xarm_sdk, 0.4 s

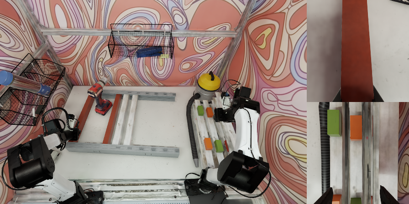R 272 -429 217, 40 -7 -91, -14 -99 2, 62. L 377 393 35, 63 -11 -77, -17 -99 0, 30. Camera -118 -16 872, 63 -8 -77, -12 -99 1
right.set_servo_cartesian([271.5, -428.9, 216.8, 178.8, -24.2, -7.4])
right.set_gripper_position(560)
left.set_servo_cartesian([376.6, 392.8, 35.4, 179.9, -39.9, -9.5])
left.set_gripper_position(272)

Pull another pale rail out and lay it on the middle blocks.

right.set_servo_cartesian([314.6, -306.0, 197.7, 179.9, -27.4, -12.7])
right.set_gripper_position(559)
left.set_servo_cartesian([372.8, 390.2, 28.5, 178.1, -39.1, -7.9])
left.set_gripper_position(0)
